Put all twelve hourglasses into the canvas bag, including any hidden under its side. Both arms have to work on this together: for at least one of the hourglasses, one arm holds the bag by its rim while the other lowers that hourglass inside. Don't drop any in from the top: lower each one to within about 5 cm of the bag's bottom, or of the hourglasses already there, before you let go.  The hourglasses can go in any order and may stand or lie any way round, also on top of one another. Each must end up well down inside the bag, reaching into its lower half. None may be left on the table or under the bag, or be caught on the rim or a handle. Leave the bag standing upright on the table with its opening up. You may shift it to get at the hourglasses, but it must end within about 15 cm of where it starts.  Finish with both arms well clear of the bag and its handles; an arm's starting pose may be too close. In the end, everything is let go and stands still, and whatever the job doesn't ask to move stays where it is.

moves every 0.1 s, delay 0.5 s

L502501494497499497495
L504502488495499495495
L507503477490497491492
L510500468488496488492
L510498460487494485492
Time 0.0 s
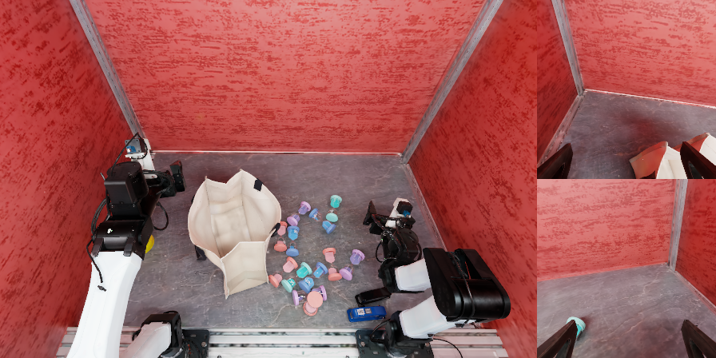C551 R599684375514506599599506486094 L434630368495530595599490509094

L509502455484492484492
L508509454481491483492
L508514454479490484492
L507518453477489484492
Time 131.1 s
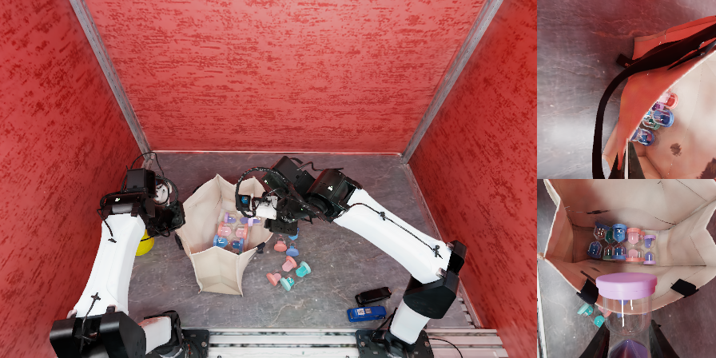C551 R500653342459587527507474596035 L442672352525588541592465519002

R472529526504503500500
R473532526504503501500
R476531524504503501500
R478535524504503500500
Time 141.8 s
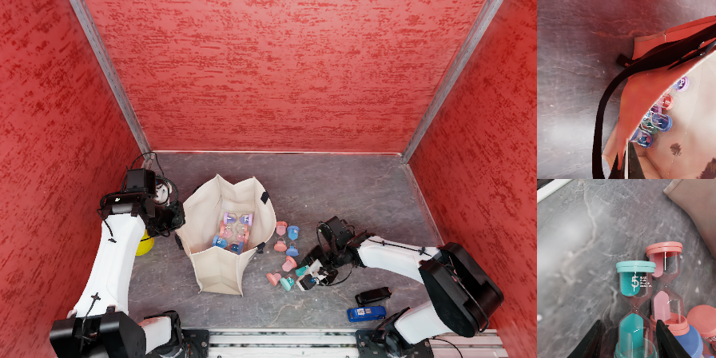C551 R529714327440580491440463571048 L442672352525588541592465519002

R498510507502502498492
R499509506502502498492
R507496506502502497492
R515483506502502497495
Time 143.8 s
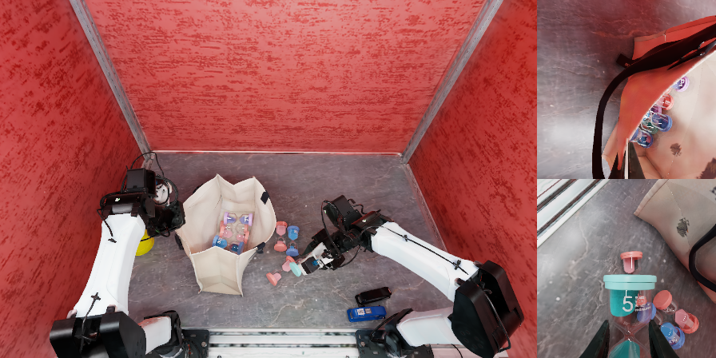C551 R530692329442581492443466575035 L442672352525588541592465519002

hold
hold
hold
R496487501499502500500
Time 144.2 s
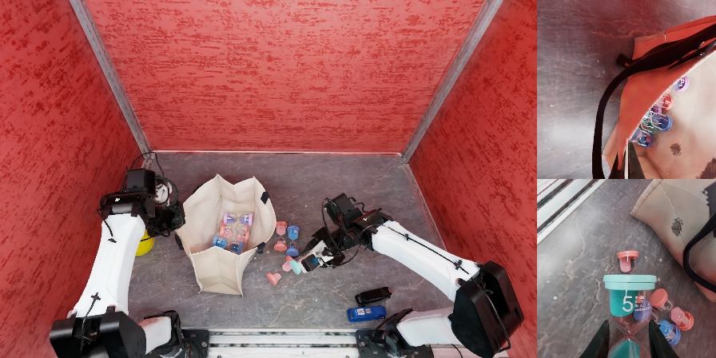C551 R530690330441580494444465575035 L442672352525588541592465519002

R493474502498504501500
R487454503495507501500
R484444501492509501500
R480440499489511500500
R479446498486512498500
R474457501482514496500
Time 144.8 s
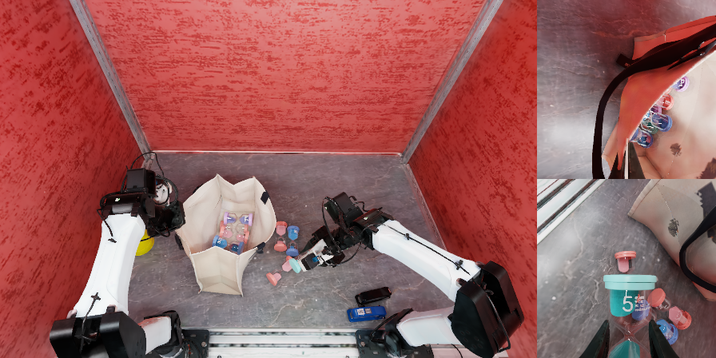C551 R529688331440580495446464576035 L442672352525588541592465519002

R469464505481516495500
R466480509482516493500
R467494512484516492500
R473505512486515491500
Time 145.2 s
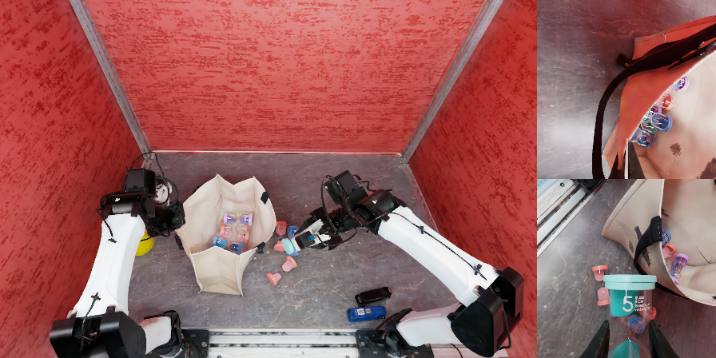C551 R522666335435576499454461580035 L442672352525588541592465519002

R472513515488514491500
R469516517490514492500
R469517517492513492500
R469524517493513492500
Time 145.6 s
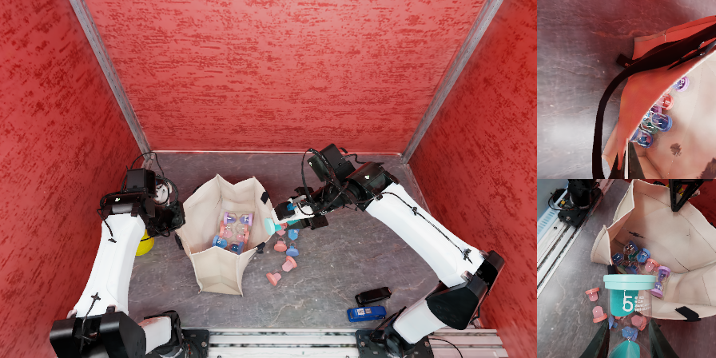C551 R510650338434575497464472589035 L442672352525588541592465519002

R469528517493513492500
R472529516494512492500
R471533515494511492500
R472538513494511492500
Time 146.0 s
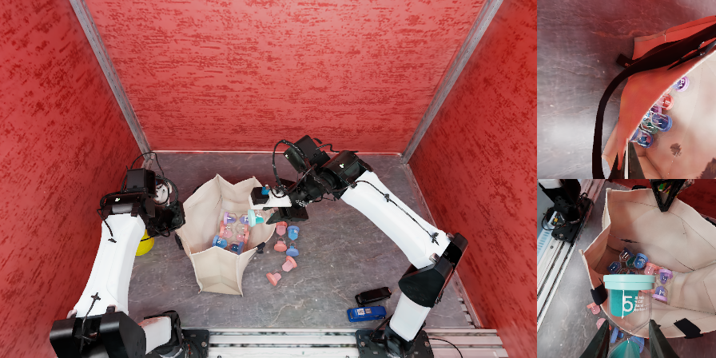C551 R499650342437577495474485595035 L442672352525588541592465519002

R475537511495510492500
R476541510496510492500
R475542510497511493500
R478539509498510494500
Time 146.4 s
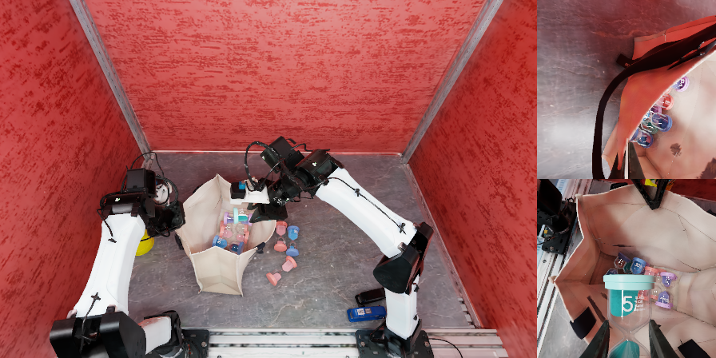C551 R489656346440580494483494598035 L442672352525588541592465519002

R478543506499510494500
R480548504498509493500
R483549503498509493500
R484553500498508492500
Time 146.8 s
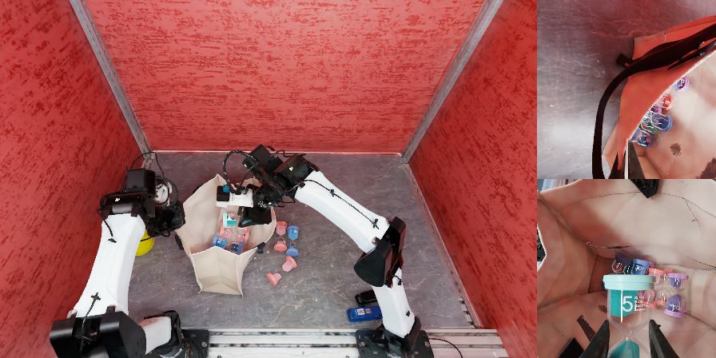C551 R482666347445583492491503600035 L442672352525588541592465519002

R487553499499508492500
R488549498500508493500
R491540500501506494500
R492535501502506495500
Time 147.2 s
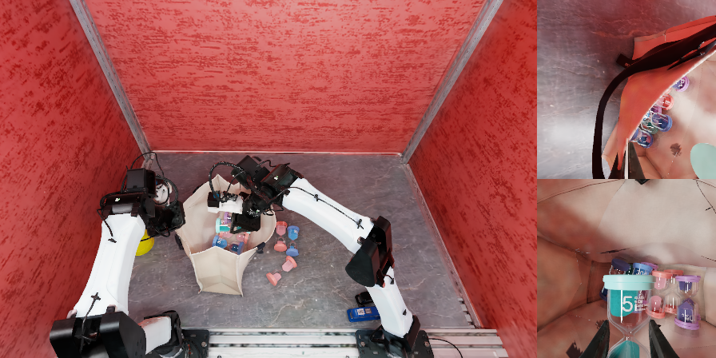C551 R476675347448585493499508600035 L442672352525588541592465519002

R494532502502505496500
R496532501502504495500
R496530500502503495500
R496527500502503496500
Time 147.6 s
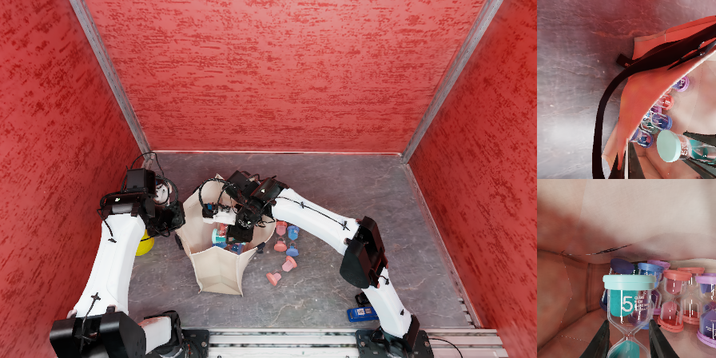C551 R473687344453588492506512599035 L442672352525588541592465519002

R497527500502503496500
R499528500502503495500
R498526500502502495500
R498526500502502495500
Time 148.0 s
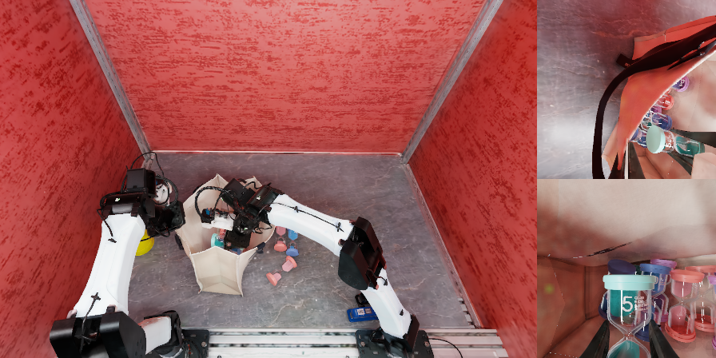C551 R472692343454588493510513599035 L442672352525588541592465519002

R499524501502501496500
R500523501502501496500
R501521502503501496500
R501519502503501496500
